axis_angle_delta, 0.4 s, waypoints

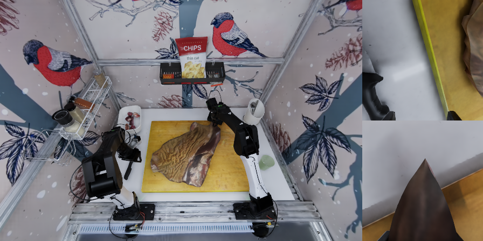R 558 -188 65, 45 -24 -86, -45 -89 2, 50. L 250 327 79, -2 -28 -96, -27 -92 27, 47. Camera -126 62 876, 65 0 -76, -1 -100 -1

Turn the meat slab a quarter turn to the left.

right position: 4.8 5.2 2.3; rotation: -0.05 -0.79 0.61 14.5; gripper: 3.2
left position: -1.7 5.6 0.4; rotation: 0.47 -0.62 0.63 20.5; gripper: 4.7
